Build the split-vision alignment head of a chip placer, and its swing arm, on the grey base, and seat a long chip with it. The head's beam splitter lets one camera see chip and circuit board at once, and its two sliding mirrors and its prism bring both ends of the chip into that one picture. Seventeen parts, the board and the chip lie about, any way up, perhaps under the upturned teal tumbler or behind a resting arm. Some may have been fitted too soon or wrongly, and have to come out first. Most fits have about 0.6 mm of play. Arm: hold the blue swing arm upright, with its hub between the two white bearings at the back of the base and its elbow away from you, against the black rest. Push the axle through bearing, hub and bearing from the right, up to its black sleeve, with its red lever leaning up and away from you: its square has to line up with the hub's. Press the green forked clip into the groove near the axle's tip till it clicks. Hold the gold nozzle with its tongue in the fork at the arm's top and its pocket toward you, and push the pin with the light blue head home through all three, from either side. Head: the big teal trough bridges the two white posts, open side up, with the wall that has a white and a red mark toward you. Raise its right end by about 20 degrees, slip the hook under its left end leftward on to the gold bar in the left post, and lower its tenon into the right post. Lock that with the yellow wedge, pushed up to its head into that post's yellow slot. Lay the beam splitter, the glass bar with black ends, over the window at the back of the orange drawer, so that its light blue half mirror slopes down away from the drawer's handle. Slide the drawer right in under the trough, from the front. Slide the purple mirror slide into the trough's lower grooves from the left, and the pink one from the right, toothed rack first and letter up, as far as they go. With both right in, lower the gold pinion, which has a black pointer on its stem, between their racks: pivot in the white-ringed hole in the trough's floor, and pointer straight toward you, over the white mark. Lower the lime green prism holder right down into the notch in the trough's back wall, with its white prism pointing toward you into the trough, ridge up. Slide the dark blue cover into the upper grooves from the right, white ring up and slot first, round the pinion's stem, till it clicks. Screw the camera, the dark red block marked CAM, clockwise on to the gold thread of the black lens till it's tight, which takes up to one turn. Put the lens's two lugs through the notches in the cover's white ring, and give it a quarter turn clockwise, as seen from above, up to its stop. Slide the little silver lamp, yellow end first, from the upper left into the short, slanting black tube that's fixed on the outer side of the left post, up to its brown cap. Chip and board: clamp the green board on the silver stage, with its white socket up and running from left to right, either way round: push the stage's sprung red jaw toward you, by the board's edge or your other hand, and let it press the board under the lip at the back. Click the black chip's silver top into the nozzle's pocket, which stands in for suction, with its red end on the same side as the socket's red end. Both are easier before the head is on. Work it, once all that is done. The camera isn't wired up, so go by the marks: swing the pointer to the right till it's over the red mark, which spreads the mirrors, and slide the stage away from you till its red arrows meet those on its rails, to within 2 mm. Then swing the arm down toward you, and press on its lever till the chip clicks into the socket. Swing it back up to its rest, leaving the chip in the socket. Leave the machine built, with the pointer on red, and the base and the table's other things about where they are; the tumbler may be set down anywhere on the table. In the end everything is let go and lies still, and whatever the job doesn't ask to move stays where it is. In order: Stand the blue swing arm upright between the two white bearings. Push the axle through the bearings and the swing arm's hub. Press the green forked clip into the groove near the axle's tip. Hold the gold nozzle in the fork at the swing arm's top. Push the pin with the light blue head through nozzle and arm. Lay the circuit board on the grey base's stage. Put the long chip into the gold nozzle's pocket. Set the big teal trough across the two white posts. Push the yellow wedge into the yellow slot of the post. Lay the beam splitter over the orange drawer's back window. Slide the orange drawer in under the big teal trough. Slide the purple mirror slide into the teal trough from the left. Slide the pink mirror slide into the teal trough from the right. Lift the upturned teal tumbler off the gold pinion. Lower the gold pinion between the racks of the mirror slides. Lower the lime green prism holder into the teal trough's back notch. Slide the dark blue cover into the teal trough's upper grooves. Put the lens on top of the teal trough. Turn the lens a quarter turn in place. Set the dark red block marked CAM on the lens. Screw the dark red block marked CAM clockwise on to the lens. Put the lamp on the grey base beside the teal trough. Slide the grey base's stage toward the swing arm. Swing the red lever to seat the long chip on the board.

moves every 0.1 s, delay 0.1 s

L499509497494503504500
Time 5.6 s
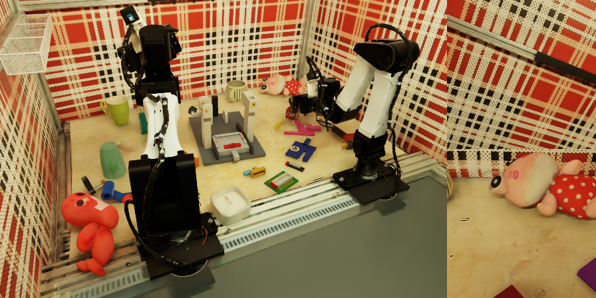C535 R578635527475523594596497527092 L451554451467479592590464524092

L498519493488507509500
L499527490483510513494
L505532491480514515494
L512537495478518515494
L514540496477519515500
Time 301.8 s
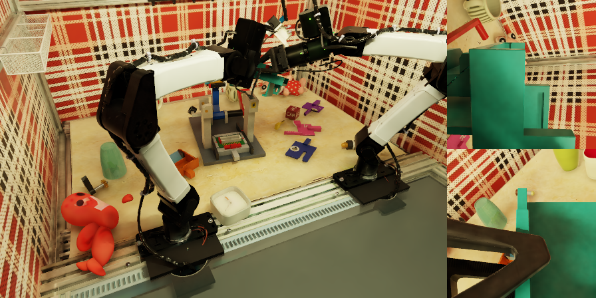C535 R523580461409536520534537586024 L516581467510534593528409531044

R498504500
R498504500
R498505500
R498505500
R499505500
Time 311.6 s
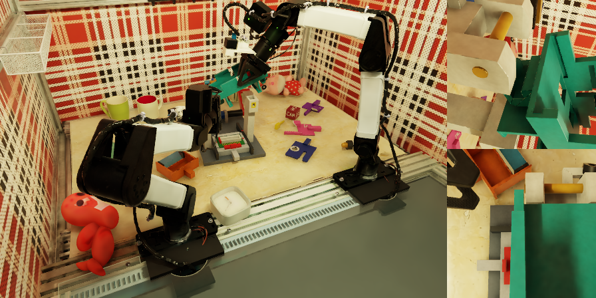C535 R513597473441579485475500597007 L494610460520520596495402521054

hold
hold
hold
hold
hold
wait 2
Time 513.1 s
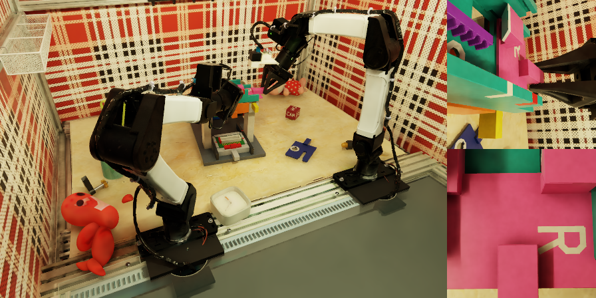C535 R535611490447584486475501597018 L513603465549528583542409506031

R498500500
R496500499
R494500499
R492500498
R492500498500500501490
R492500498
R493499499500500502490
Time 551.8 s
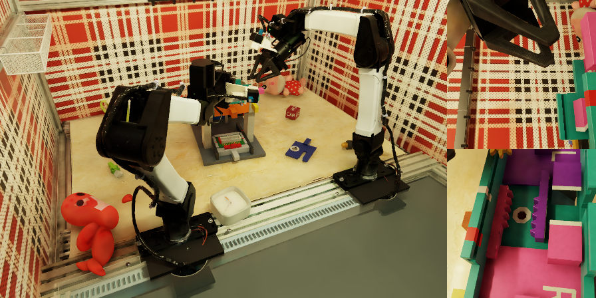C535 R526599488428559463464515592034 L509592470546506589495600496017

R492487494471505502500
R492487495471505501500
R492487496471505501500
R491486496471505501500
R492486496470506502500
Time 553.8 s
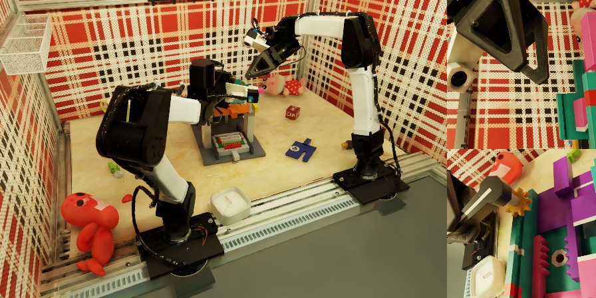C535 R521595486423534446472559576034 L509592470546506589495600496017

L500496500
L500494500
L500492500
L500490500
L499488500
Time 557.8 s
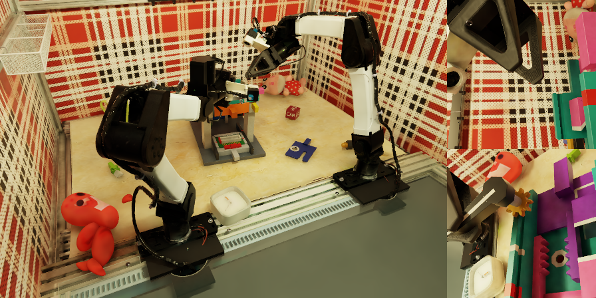C535 R522594486423534446472558576034 L509592470546510588495600492017

L500487501505500499490
L500487501505500499490
L501488501505500499490
L501488501505500499490
L500489501505500500490
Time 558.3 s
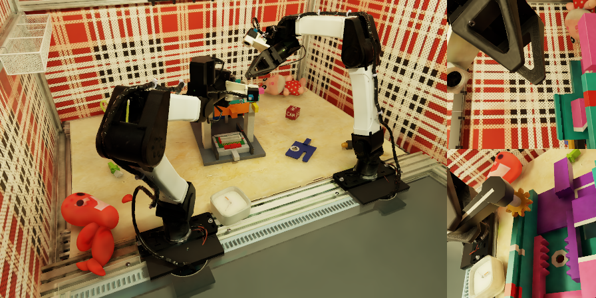C535 R522594486423534446472558576034 L509591470546508588496600493017

L499490501504499500490
L499493501
L499495501
L499496501
L499497501
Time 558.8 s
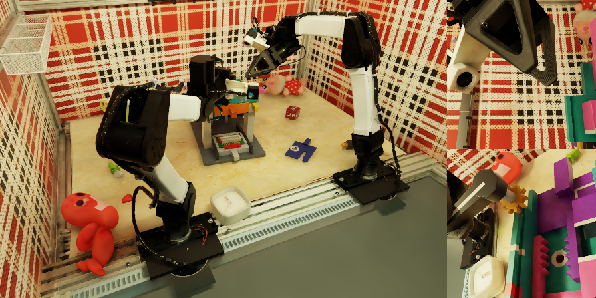C535 R522594486423534446472558576034 L509590470546506588496600496017

L499498501
L499498501
L499498501
L499498501
L499498500
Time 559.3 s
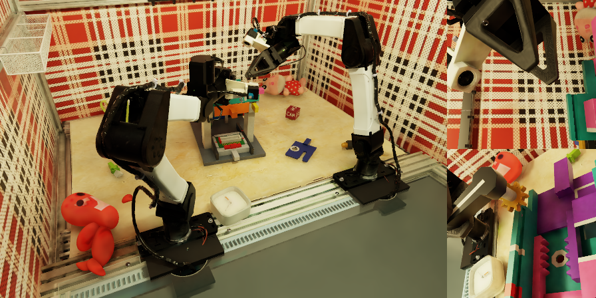C535 R522594486423534446472558576034 L509590471546505589496600496017

L500498500
L500498500
L500498500
L500498500
L500498500
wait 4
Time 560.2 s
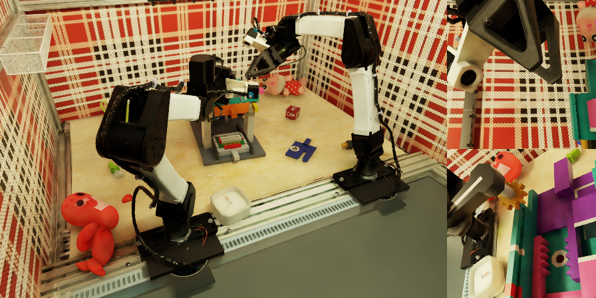C535 R522594486423534446472558576034 L509589471546505589496600497017

hold
R508491502 L501488500
R516482504 L501475500
R517480495500505505500 L502465497500501497490
R515487483499509508500 L503465493499502494490
R509493473498512512500 L504478491496504487490
R501485476501515517500 L504489491494505481490
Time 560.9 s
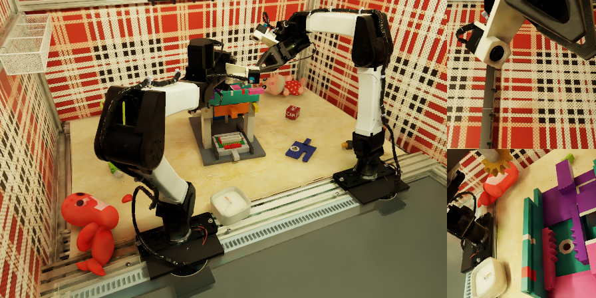C535 R528591484419533452477557579034 L509576471546500589499600500017

R492481482503516521500 L506495490493506476490
R489483487502517522500 L509494488494507474490
R489485487501518522505 L509492486495508472490
R490485485502521522505 L510493485496508471490
R492479484504523524508 L509493485496508470490
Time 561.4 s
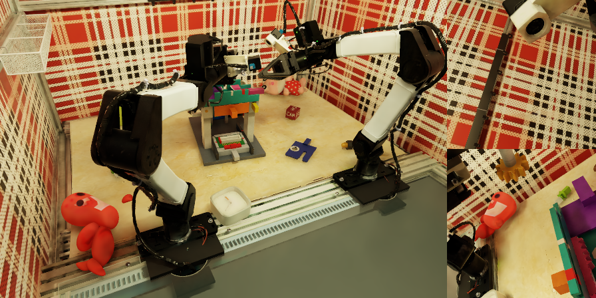C535 R530591471406518470484553583038 L511571467550492586528596493017

R493474486504524525505 L509493484496508470490
R494472493504524524508 L507493485497507471490
R495477498503522521505 L505493487497506474490
R497483501502520517500 L503495489498504478490
R498487506501516512500 L500497493498502484490
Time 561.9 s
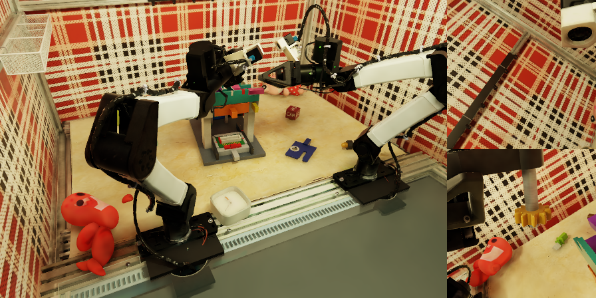C535 R528586462401499488489547588048 L515568463553480582553584486017

R499490506501514510500 L499499494498502486490
R499493505501513509500 L499501494498501488490
R499497500501512509500 L500503494498502488490
R500497499501512509500 L501503494497502488490
R501496500501512509500 L500503494497501488490
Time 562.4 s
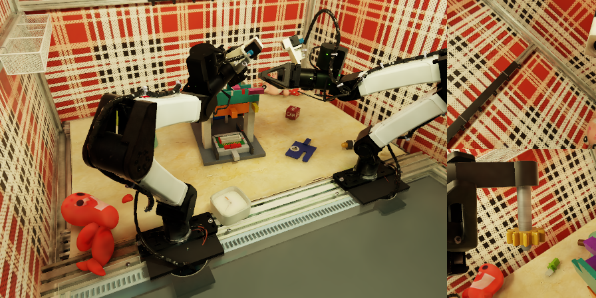C535 R528584460401490500495545589048 L516565461552474581564575483017

R502494502501511508500 L499504495498501490490
R502495505501509507500 L498506496498500493490
R501496506501507505500 L497507498498500495490
R501499506501505503500 L498507499498500497490
R500500503501503503500 L498508499
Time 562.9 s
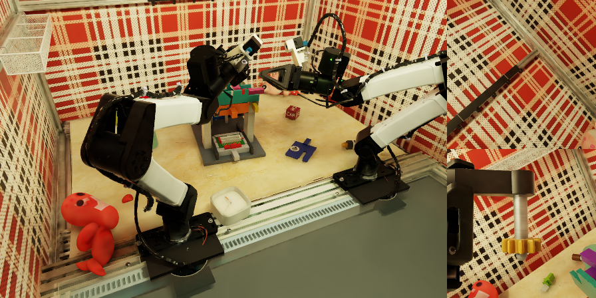C535 R528583459401484507500544590048 L516564459551470581570569481017

R500501502501503502500 L499508499
R500501502501503502500 L499507499
R500502502 L499504499
hold
hold
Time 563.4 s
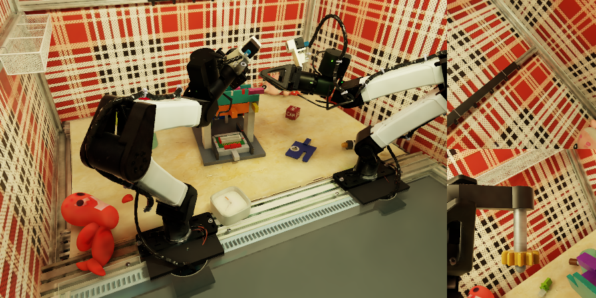C535 R528583460402482510501544590048 L515566459550471581571567480017

hold
R499502499
R499502499
hold
hold
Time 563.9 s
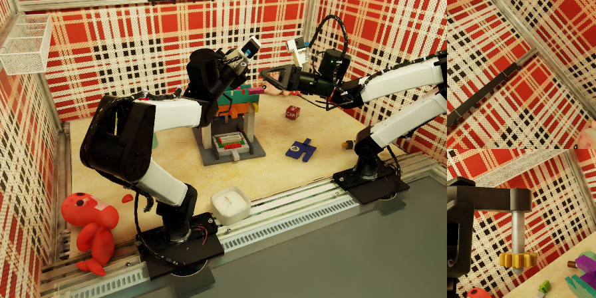C535 R528583460402482510501543590048 L515566459550470581571567480017

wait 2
R493499500
R486497499
R480494500
R479485502
R486477503502501505500
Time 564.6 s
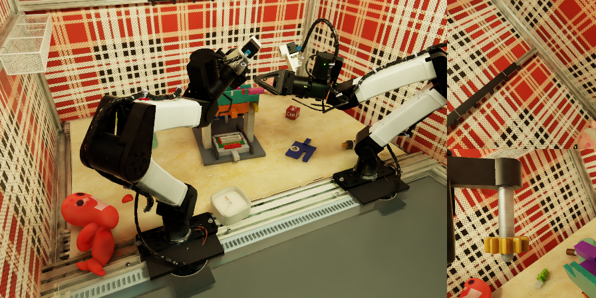C535 R523587459401488509503545589048 L515566459550470581571567480017

R488476503502501506500
R489479502502501505500
R487481502502500505500
R490482502501500504500
R492482502501501505500
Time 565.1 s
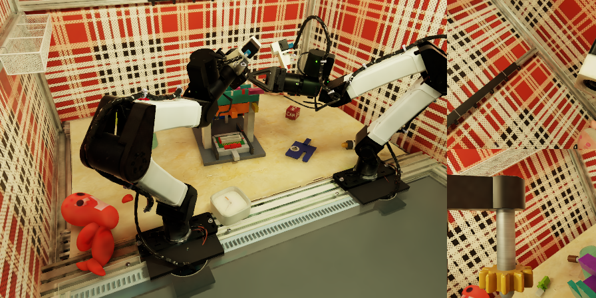C535 R518585460401487509502544590048 L515566459550470581571567480017

R492481501501501505500
R491482501501500504500
R490482502501500504500
R492483502501500504500
R495484501501500504500
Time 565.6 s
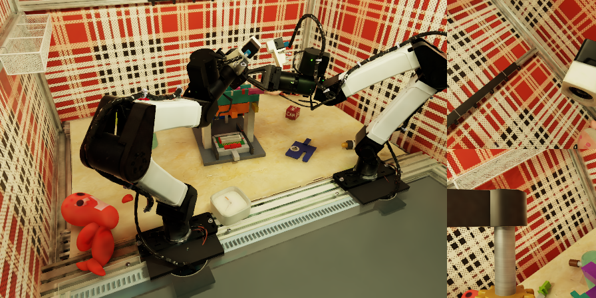C535 R515584461401486509502544590048 L515566459550470581571567480017

R498485500501500504500
R499485500501500504500
R499485500501501504500
R499485500501501504500
R499487500501500503500
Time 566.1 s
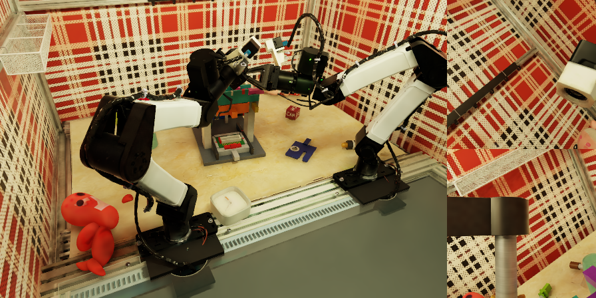C535 R514583461402485510502544590048 L515566459550470581571567480017

R500492501
R500497501
hold
hold
R500501500500500500460
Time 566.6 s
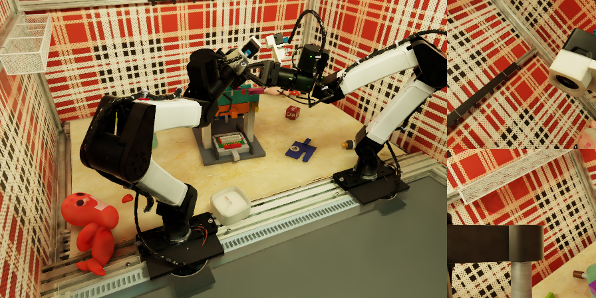C535 R514580461402482509501543590048 L515566459550470581571567480017

R500501499500500500460
R500501499500500500472
R500501500500500500474
R500501500500500500474
R500501500500500500474
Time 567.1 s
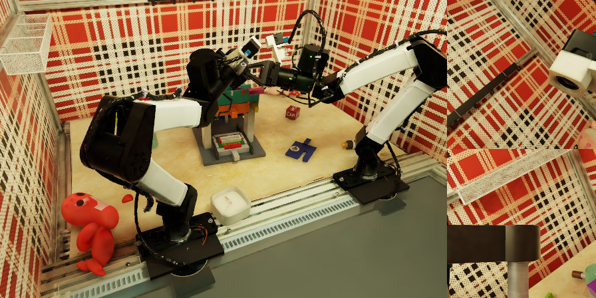C535 R514580461402482510501544590027 L515566459551470581571567480017

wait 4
L500501501500500500524
L500500501500500500524
L500501501500500500520
hold
hold
hold
L496503495
L492505489
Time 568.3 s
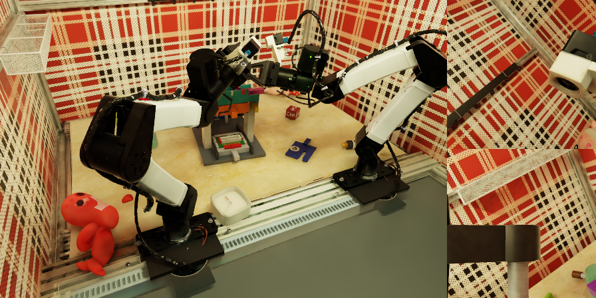C535 R514580461402482510501544590027 L515566459551471581571567480039

L487507479
L482507472
L488504479493500496500
L496504491484502492500
L502504502477502490500
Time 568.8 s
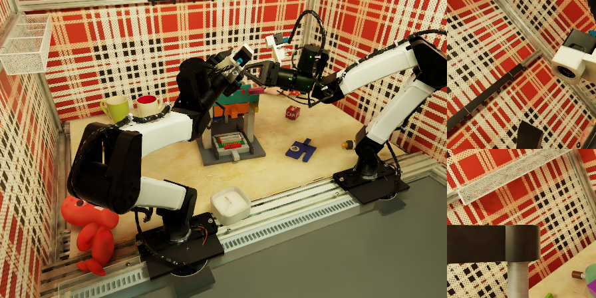C535 R514580461402482510501544590027 L510567450550468581573566481039

L502502506474501488500
L500500505473499487500
L498500504472498487500
L498501504472496487500
L497501504472495487500
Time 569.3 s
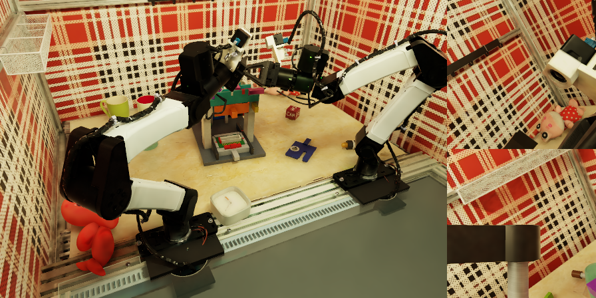C535 R514580461402483510501544590027 L512565450549484586580548463039

R507500499507503501490 L498504505472494488500
R514501499513506501490 L497505505471493488500
R519501499518509502490 L496504503472492488500
R522496500521511504490 L496503502473491488500
R522494501523513505490 L495502501474490488500
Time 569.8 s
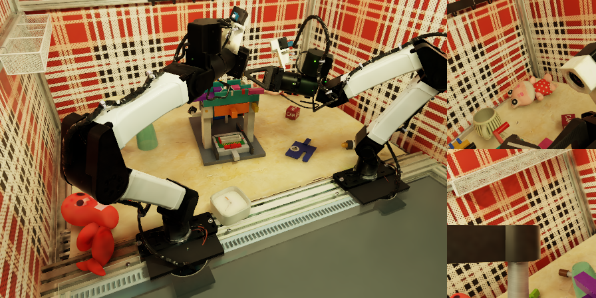C535 R518583460402482512505534594027 L513563451544505589587523456039

R521495502524513505490 L495502500474489489500
R516492506524514505490 L494502500474487489500
R511489510524514505490 L494501499474486490500
R501486510524514505490 L493502498475484491500
R492485509523514505490 L492503498475483492500
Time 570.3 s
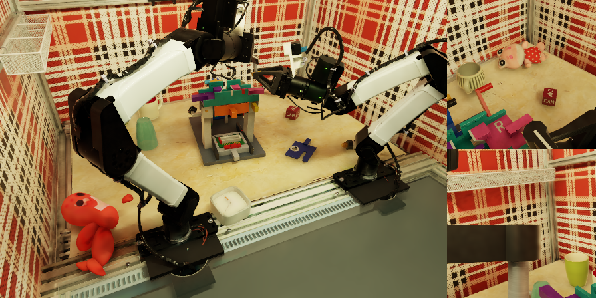C535 R524581461406472519519503598027 L515561454536530588593498463039

R486489509522513504490 L490501496478483493500
R486486508519512504490 L489501496481483494500
R490478507517510506490 L489504496484484496500
R495475505513508507490 L490506495488488498500
R496478505511507506490 L490505496493491499500
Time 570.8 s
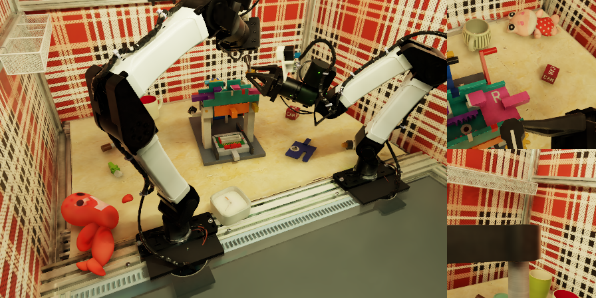C535 R519582463408468523530482594027 L515560454525547585597484481039

R495482506510507505490 L490503496496494500500
R493485507510507504490 L492499497498496500500
R492485507510507504490 L494497498
R494486506508506504490 L495495499
R496487505506505503490 L496495499
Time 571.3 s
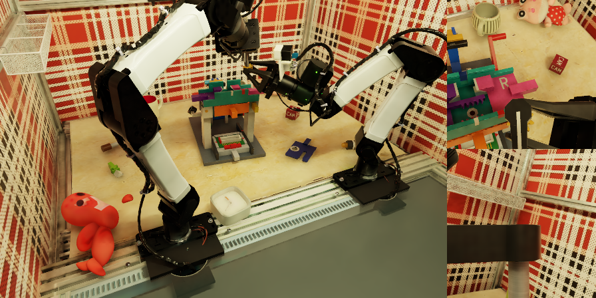C535 R517579465410463524535472589027 L514562453522550584597483485039

R498489504503503503490 L497498500
R498490504501502502490
R498491504
R497492504
R497495503
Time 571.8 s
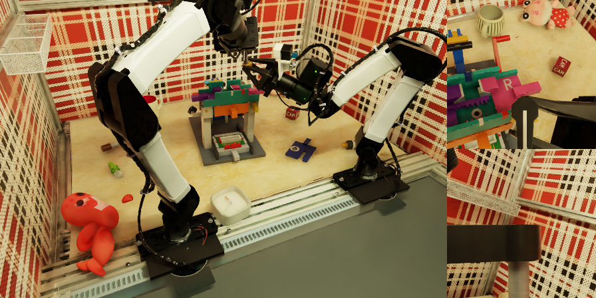C535 R517577465412460524538469587027 L513561452520550584598483486039

R498500503
R498504502
R499504501
R498503500
R499503500
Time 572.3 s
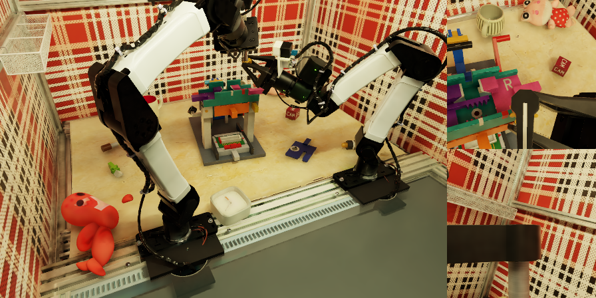C535 R517576466412459525539470587027 L513561453520550584598484486039

hold
hold
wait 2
L501503507501500501500
L502506514502499501500
L505509520
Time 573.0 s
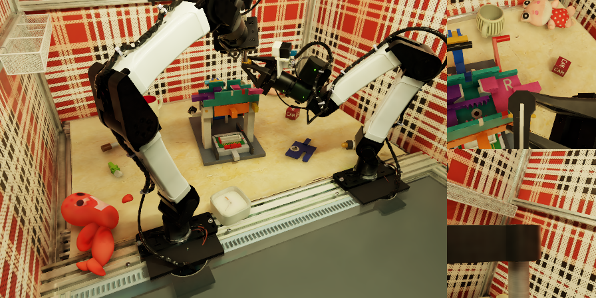C535 R516576466412460525539470587027 L513561453520550584598483486039

L506514523
L506511518
L506510516
L506507514
L505508514
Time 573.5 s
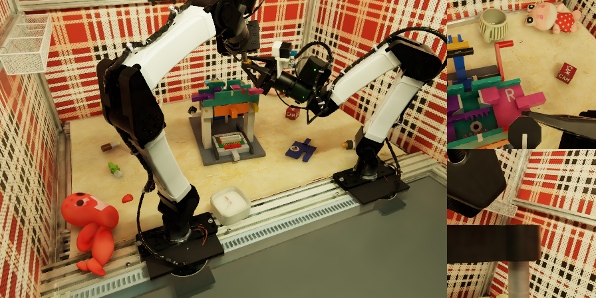C535 R516576466412460525539470587027 L514564459518549585598484488039

L506509512
L505509511
L505508510
L505509510
L505509511
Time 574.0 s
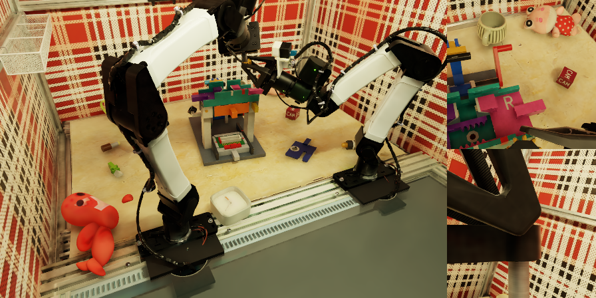C535 R516576466412460525539470587027 L515566463519548586598484488039

L504509510
L503508507
L503506504
L503506503
L502505503
